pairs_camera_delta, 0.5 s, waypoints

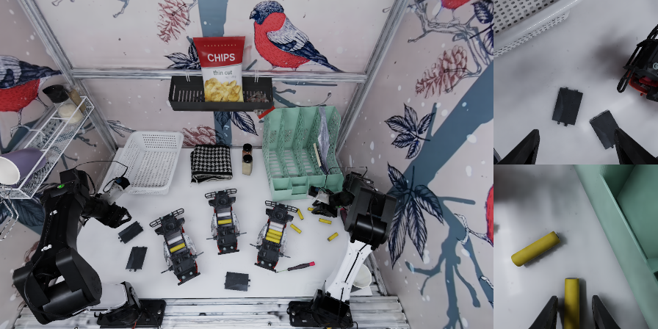R 293 188 1006, -58 40 71, 26 -74 62, 31. L -437 169 814, 18 34 92, 87 39 -32, 70. Camera 903, 3 -64 -77

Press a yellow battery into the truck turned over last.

R: position x=-1 y=+2 z=+0 rotation rx=-0.2 ry=-0.1 rz=+0.0 grip=-23 | L: grip=+1
